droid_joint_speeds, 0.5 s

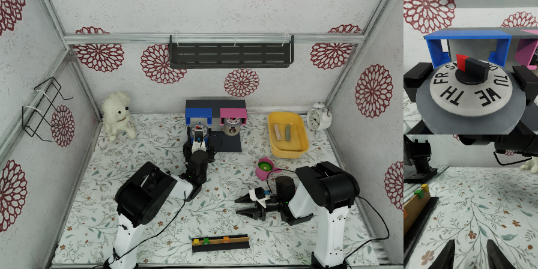R joints 13 120 24 58 -76 -33, 238 -82 41, -1 99 -15, 100 1 -1, 41. L joints -38 122 58 56 -36 -3, 477 63 137, 99 -3 -11, -3 -100 -1, 68. Camera -124 62 897, 64 -1 -77, -2 -100 0

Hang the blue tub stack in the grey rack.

[0.00, 0.00, 0.00, 0.00, 0.00, 0.00, 0.56, 0.01, 0.02, 0.06, -0.05, -0.01, -0.02, 0.71]
